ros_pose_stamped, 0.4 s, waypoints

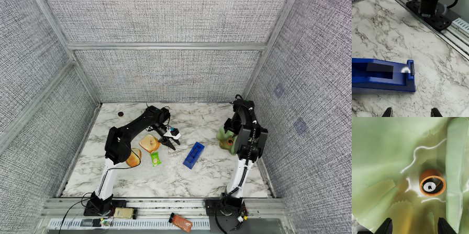R 389 -392 92, -7 6 -100, -61 -79 0, 45. L 278 -53 145, -53 -66 -53, -79 62 3, 37. Camera -125 -50 885, 64 0 -77, 0 -100 0
right_pose: {position: {x: 0.3890, y: -0.3925, z: 0.0919}, orientation: {x: -0.945, y: 0.323, z: 0.045, w: 0.017}}
right_gripper: {position: 0.0448}
left_pose: {position: {x: 0.2776, y: -0.0527, z: 0.1447}, orientation: {x: 0.390, y: -0.784, z: 0.200, w: 0.440}}
left_gripper: {position: 0.0374}

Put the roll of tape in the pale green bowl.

right_pose: {position: {x: 0.3670, y: -0.3884, z: 0.1519}, orientation: {x: -0.945, y: 0.326, z: -0.001, w: 0.022}}
right_gripper: {position: 0.0604}
left_pose: {position: {x: 0.2776, y: -0.0527, z: 0.1448}, orientation: {x: 0.392, y: -0.785, z: 0.203, w: 0.435}}
left_gripper: {position: 0.0384}
